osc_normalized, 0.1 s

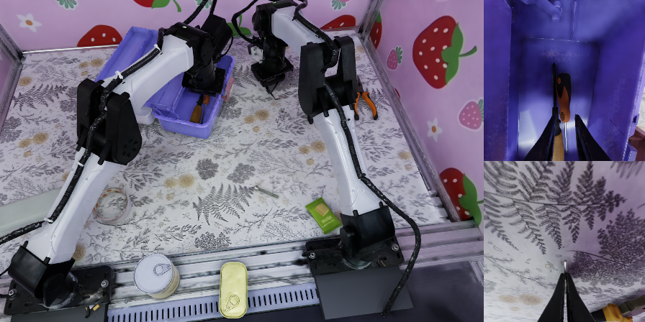R 497 -207 13, 1 0 -100, 37 -93 0, 4. L 479 -23 48, 35 -2 -94, -28 -96 -8, 26. Camera -132 -45 697, 50 -6 -86, -12 -99 0

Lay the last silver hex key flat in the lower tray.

[0.000, 0.000, 0.000, 0.000, 0.000, 0.000, 1.00, -0.004, 0.005, 0.074, -0.015, -0.020, 0.003, 0.44]
